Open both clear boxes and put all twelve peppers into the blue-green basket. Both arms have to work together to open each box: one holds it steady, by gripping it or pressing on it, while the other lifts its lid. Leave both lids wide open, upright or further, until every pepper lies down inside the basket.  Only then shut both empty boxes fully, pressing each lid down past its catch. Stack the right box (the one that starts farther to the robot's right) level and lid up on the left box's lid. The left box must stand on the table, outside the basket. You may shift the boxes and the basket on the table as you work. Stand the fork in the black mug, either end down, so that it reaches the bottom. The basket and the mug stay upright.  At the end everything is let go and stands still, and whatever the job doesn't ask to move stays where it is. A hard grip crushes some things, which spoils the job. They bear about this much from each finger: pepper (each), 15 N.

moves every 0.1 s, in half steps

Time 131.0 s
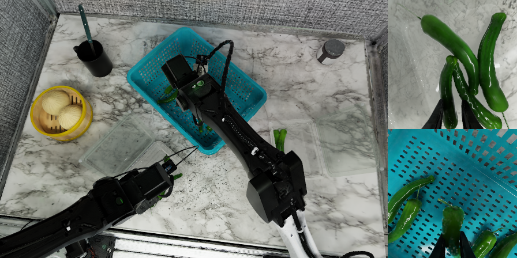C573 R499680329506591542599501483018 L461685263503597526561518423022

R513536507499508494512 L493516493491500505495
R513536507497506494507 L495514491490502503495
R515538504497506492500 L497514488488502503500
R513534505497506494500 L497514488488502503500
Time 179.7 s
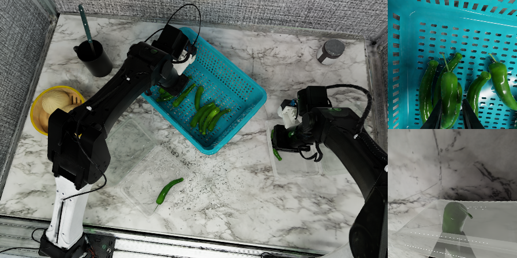C573 R557687292475597502597525495016 L482682340517596523580500439025

R499506506
R498506504
R499506506
R498506504
R498506504
R498506504
R498506504
R498506504
R498506504
R498506504
R503492506504502500500 L498476498504500498500
R507478505508502499500 L498452496506498495500
R515454506516504500500 L501416470509500493500
R521430506524506499500 L506380445513502489500
R529406507532508498500 L510354410514502482508
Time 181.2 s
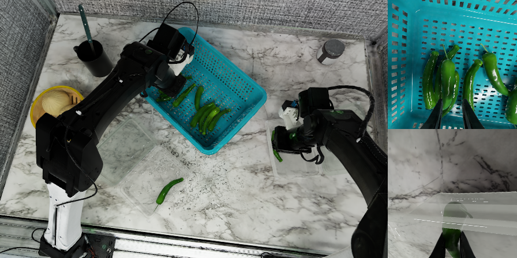C573 R558684291475597505597525495016 L481674336518595525580500440027

R534390514538510498500 L520346391515504476508
R524394517536506494500 L528370368511504471500
R510406515531502490500 L527394360506502467500
R490416519526496485500 L520426351500498464500
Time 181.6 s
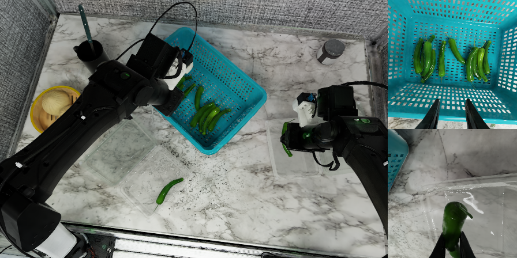C573 R561672293477595519597525496016 L483655318529591529578496437033

R473414527524490481500 L515444347496498460500
R460410539526488477500 L506476340492498463500
R459406547527488475500 L498498341488498465500
R456414541525488475500 L483534347483500474500
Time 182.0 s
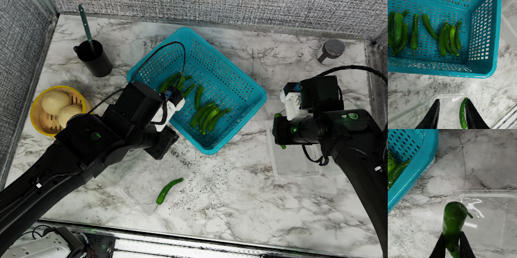C573 R553664297483596524599516506016 L482650291542587526576482438033

R456422535521490475500 L472556358480500482500
R460436525518492478500 L462572379479500490500
R466448518516494480500 L460576394482502498500
R479458510515496486500 L467562423486502500500
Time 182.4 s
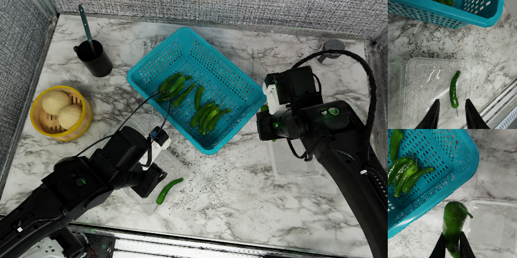C573 R543656299490595529599505516016 L474661269544588516576473440033

R487460510513498490500 L475548442490502499500
R497462512513500494500 L488524469496502496500
R502464516514502496500 L498510484
R504466518514502498500 L505502491
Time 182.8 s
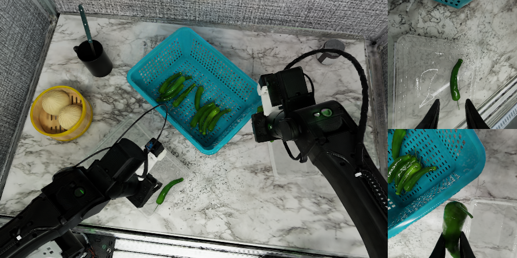C573 R541655298493595529598501519015 L471667263543590512576472441033

R504468518512502499500 L505502491
R504466518512502501500 L503502492
R504466518512502501500 L503502490
R504472514512502501500 L501502492
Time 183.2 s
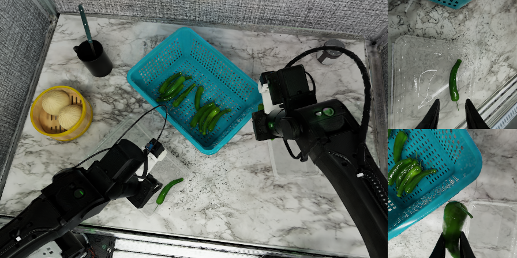C573 R541654299494595531598501518015 L471667263544589512575471441033

R503480510508502499500 L501502494
R503484506506502501500
R501484506506502501500
R500486504
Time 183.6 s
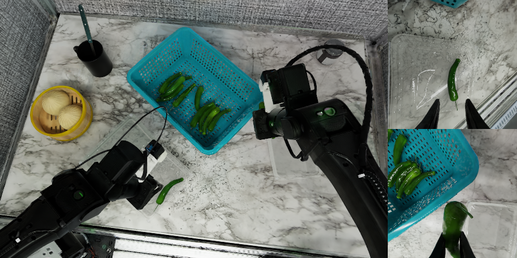C573 R541653300495594532598500518015 L471667262545589512575470440033

R500490502
R500492502
hold
hold
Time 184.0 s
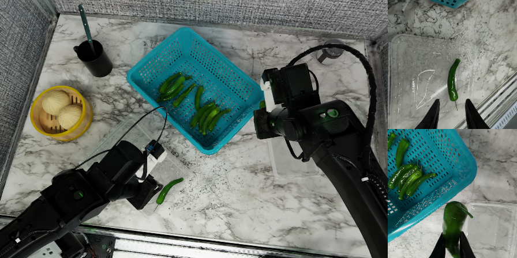C573 R541651300494594534598500517015 L471667262545589512575470440033

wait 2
R491498511502502500500 L500502498498498500495
R480494520504506502500 L500504496498498500495
R456492537506514501500 L500502498498498500495
R433500548506518501500 L500502500498498500495
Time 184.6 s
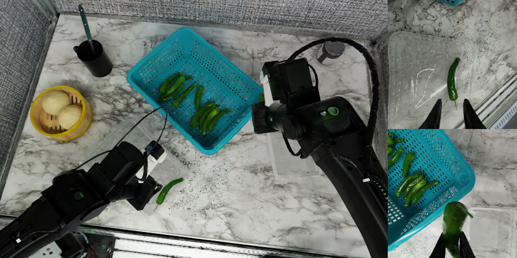C573 R537647305494591540599500514015 L471668262544589511575470441026

R407522551502528502500 L500500502500498500495
R399536548502536502500
R398552544502542502500 L504516498495502507500
R404562541502546502500 L508534495487504513500
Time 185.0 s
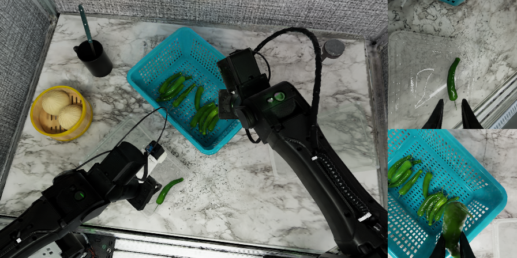C573 R522648312496590544600502503015 L471668261544589511575470442023

R410578544500542500500 L509554491482506520500
R415592546500536498500 L511560493480506522500
R426602544498526496500 L516548496484506518500
R436606539495518494500 L518538500488506515500
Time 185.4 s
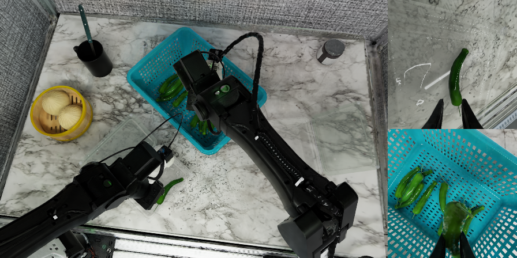C573 R504660320502589546599505486015 L472679258532595498577472442023

R453594533495512492500 L516528502491504511500
R467584530495508492500 L512524503491504509500
R486578516493506491500 L510522501493502509500
R498578504491504489500 L510522501493504509500
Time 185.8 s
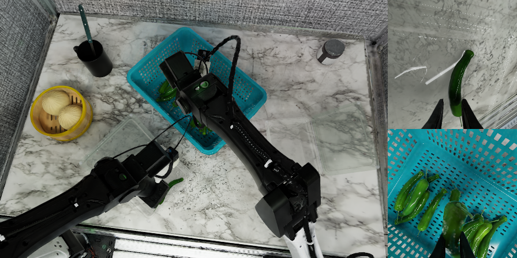C573 R498668326503589546598505483015 L473683258528596493577474442023

R504576498489502487500 L510522499493504509500
R506574497489502487500 L510522501493504509500
R504562498491500489500 L508514501495502507500
R507550493493500489500 L504510502497502506500
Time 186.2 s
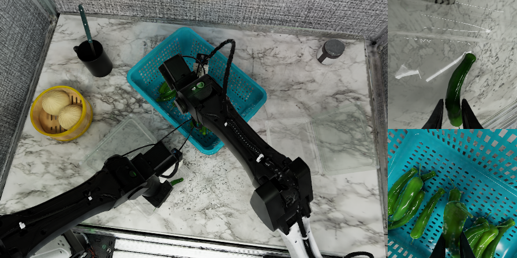C573 R498674327506590543598503482015 L474687257524596489577474442023

R507540493493500491512 L500502502498500504495
R507538493493500491512 L500500504498500504495
R507538493493500491507 L500500504498500504495
R507538493493500491500
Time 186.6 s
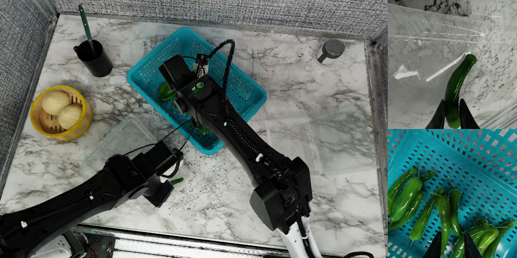C573 R498675327506590543598502481026 L475687258524596489577474442017

R507536491493500491500
R505526491495500492500 L496502498
R501512494 L496502498
R500502496 L496502498
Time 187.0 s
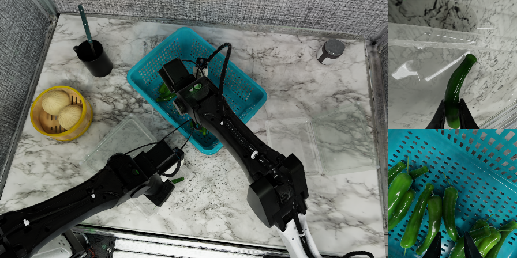C573 R499679326510591541598498481026 L475687258523597489577474442017

hold
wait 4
R498478496502496504500 L496488502504498496500
R495456492505494506500 L495474507507496491500
R513424476505488506500 L489452511514494482500
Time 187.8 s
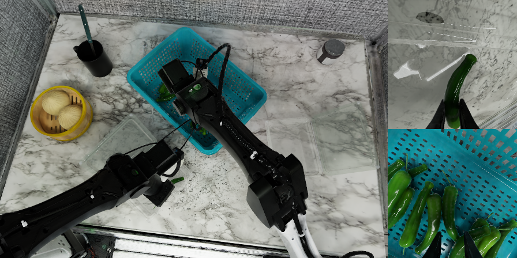C573 R499679325510591540598497482026 L475685258524596490577475441017

R530388460505482508500 L483434514519492476500
R569364452503476508500 L474426515523490475500
R598360457503476510500 L467428514526490477500
R628388456499476506500 L466430520529494487500
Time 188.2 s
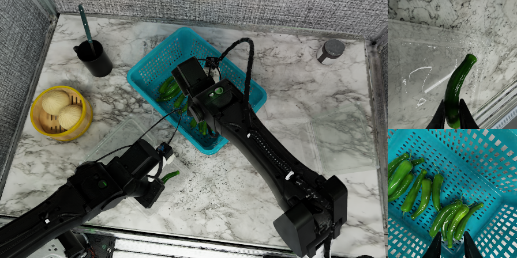C573 R506665317506591541600498491026 L473674260536593502576472442017

R644418456494476503500 L465432528530498497500
R641446444492474503500 L478430555529502511500
R631456433492470503500 L495422581528506519500
R628462423494474505500 L513422601527506523500
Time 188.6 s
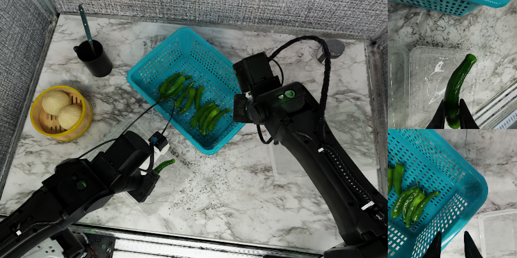C573 R536655308505593536600496497026 L472661269535592516576482438017

R624462422499478506500 L518438603523506526500
R614472421501486508500 L512458589517504524500
R604482422501490508500 L507466582514502521500
R580490439503496506500 L501474564511500513500
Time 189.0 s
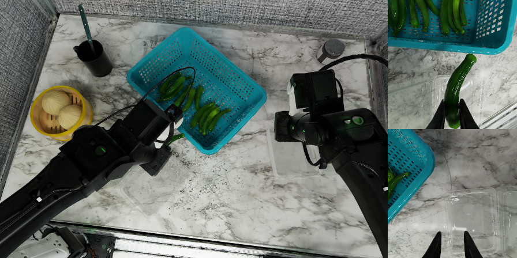C573 R557652296504594534600497498026 L477653284526594523576495436017

R557494453503498506500 L500478552509500509500
R525494473505496506500 L495486531507500505500
R504494485505494508500 L496490521
R495492492505494508500 L493494511
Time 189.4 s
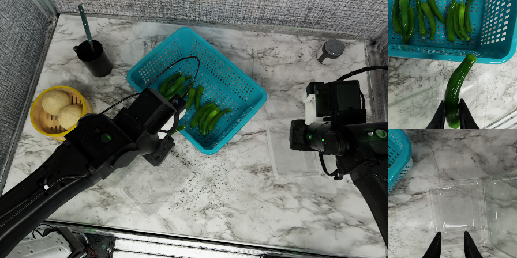C573 R563652292505594533600496497026 L477652287523594525576499435017

R495490494505494508500 L495496511
R495490494505496508500 L497494512
R496490496507496505500 L497494512
R496492496505496506500 L497494512
